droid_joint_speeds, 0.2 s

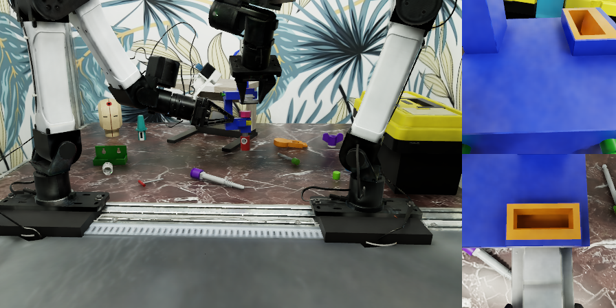R joints 67 76 71 -69 23 52, 169 -84 204, 44 8 -90, 18 -98 0, 38. L joints -39 92 31 41 39 7, 235 -29 141, 15 -95 -26, -98 -18 12, 26. Camera -658 -73 354, 95 4 -32, 4 -100 0

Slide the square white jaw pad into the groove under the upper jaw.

[-0.06, 0.04, 0.02, 0.05, -0.01, -0.06, 0.63, 0.00, 0.00, 0.00, 0.00, 0.00, 0.00, 1.00]
